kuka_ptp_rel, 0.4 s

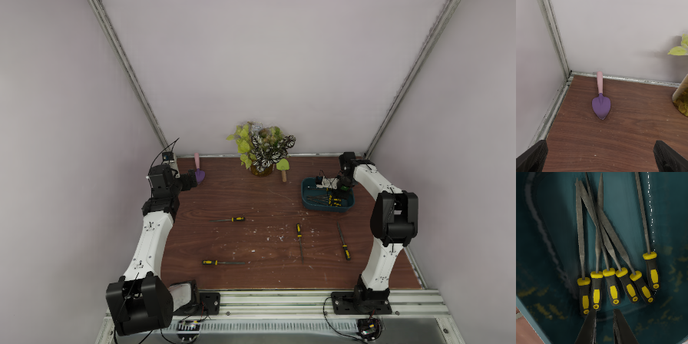R joints -1 114 92 -59 -2 -68, 419 -299 81, 16 4 -99, 92 -38 13, 17. L joints 8 71 59 -13 0 0, 400 365 275, 89 13 -44, 14 -99 0, 93. Camera -126 50 897, 65 1 -76, 0 -100 -2

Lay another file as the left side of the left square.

R: PTP_REL {A1 1.15, A2 2.86, A3 0.89, A4 0.48, A5 -2.22, A6 0.82}
R: GRIP(15.6)
